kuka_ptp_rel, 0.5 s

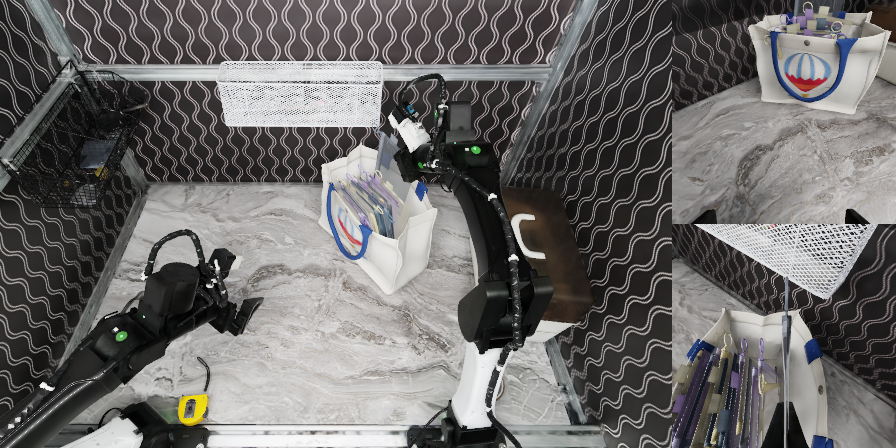R joints 6 112 124 -50 -20 -23, 517 -198 325, 70 41 -58, 57 -81 11, 2. L joints -35 49 43 -28 0 4, 246 134 216, 69 -46 -56, -59 -80 -7, 93. Camera -129 -55 885, 63 0 -78, 0 -100 0

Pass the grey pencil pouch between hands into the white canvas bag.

R: PTP_REL {A1 1.64, A2 3.07, A3 -4.38, A4 2.13, A5 3.03, A6 -0.51}
R: GRIP(0.0)
L: GRIP(93.8)
